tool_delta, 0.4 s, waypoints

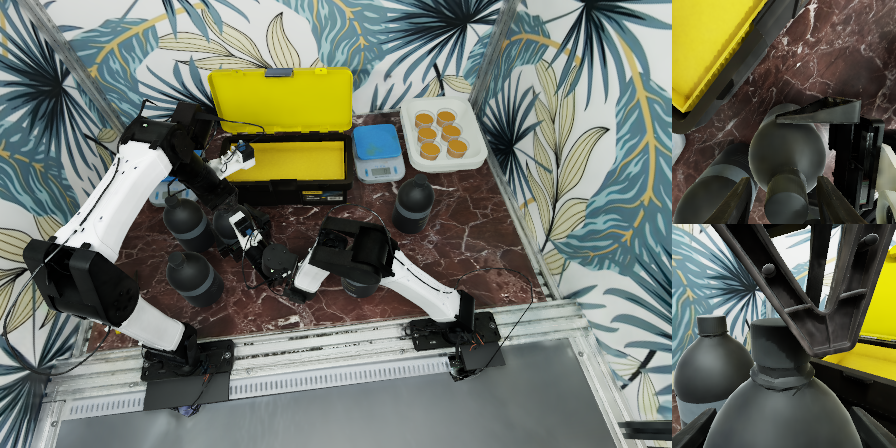R -267 720 445, -65 -19 74, 75 0 66, 89. L -260 646 455, 17 97 18, 67 2 -74, 44. Camera 852, -2 86 51, 100 2 0

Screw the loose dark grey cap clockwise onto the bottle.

R500500500500500500496 L488501504505473446499
